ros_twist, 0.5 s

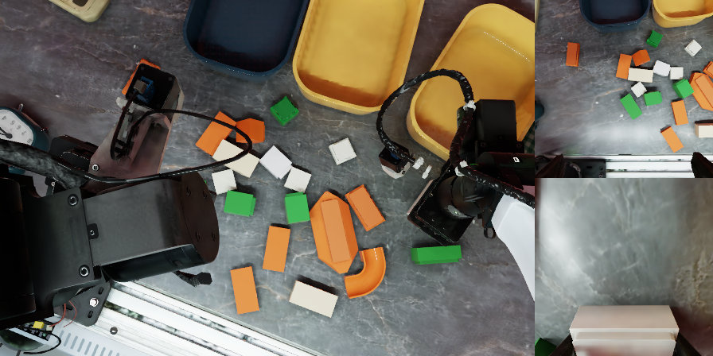R 314 -199 20, 0 -2 -100, 96 -27 1, 63. L 179 141 276, 42 1 -91, 0 -100 0, 95. Camera 154 22 743, 14 4 -99, 36 -93 2

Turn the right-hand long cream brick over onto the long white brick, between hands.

right_twist: {linear: {x: 0.001, y: 0.003, z: 0.009}, angular: {x: 0.03, y: -0.04, z: 0.00}}
right_gripper: {position: 0.082}
left_twist: {linear: {x: -0.032, y: -0.136, z: -0.111}, angular: {x: 0.17, y: 0.18, z: -0.83}}
left_gripper: {position: 0.047}
